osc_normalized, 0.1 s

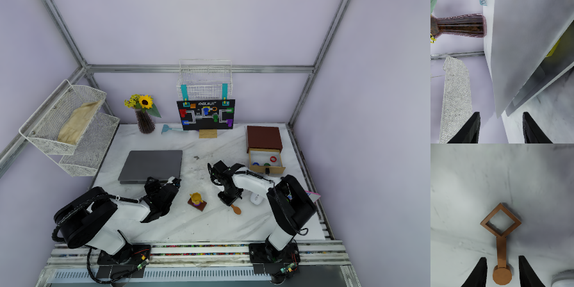R 214 -132 34, 1 -1 -100, 68 -73 1, 34. L 291 241 62, 81 48 -34, -29 -17 -94, 43. Camera -130 -54 881, 63 -1 -78, -1 -100 1

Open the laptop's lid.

[0.000, 0.000, 0.000, 0.000, 0.000, 0.000, 0.26, 0.044, 0.020, -0.017, 0.000, 0.000, 0.000, 0.04]
